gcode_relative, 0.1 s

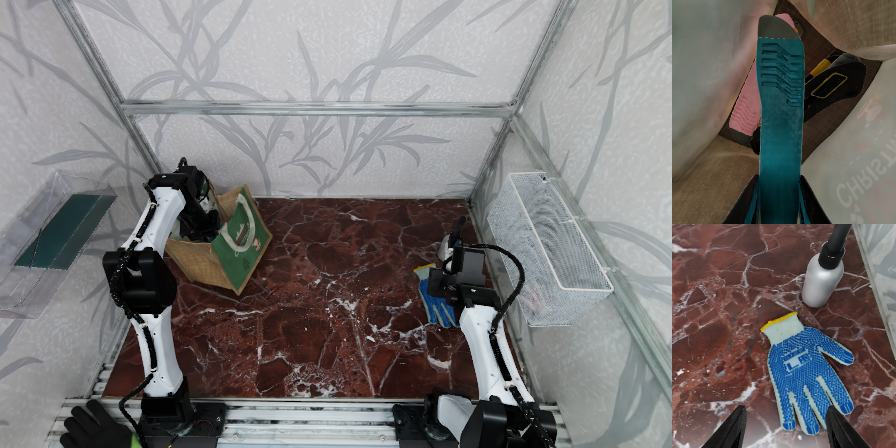R 310 -347 165, 63 -8 -77, -13 -99 0, 58. L 443 310 151, 8 -8 -99, 22 -97 9, 26. Camera -120 -62 929, 63 0 -78, 1 -100 0

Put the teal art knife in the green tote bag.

T1 G91 G1 X0.0 Y0.0 Z0.0 A0.0 B0.0 C0.0 S57.7
T2 G91 G1 X0.2 Y0.0 Z-2.7 A0.0 B0.0 C0.0 S15.0
